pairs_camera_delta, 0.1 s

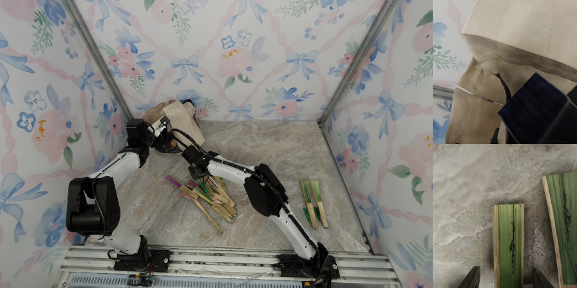R -83 135 939, -18 24 95, 90 -36 26, 46. L -288 -76 880, -2 -48 88, 63 67 39, 7. Camera 850, -3 -62 -78

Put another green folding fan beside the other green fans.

R: position x=+4 y=+9 z=+12 rotation rx=-0.1 ry=+0.1 rz=-0.7 grip=-1 | L: rotation rx=-0.1 ry=+0.0 rz=+0.0 grip=-7
